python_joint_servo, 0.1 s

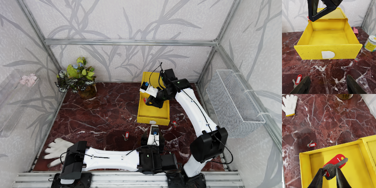R joints 19 97 100 -69 -31 -46, 341 -103 273, 19 61 -77, 95 -32 -2, 25. L joints -87 115 96 -48 -68 -65, 179 -120 221, 93 -10 -35, -11 -99 -1, 64. Camera -108 -49 898, 63 -1 -78, 0 -100 1
right.servo_j([0.328, 1.688, 1.752, -1.201, -0.548, -0.810])
right.gripper.move(0.025)
left.servo_j([-1.512, 2.003, 1.670, -0.844, -1.193, -1.138])
left.gripper.move(0.064)

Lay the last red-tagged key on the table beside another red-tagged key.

right.servo_j([0.329, 1.683, 1.749, -1.203, -0.562, -0.811])
right.gripper.move(0.022)
left.gripper.move(0.065)
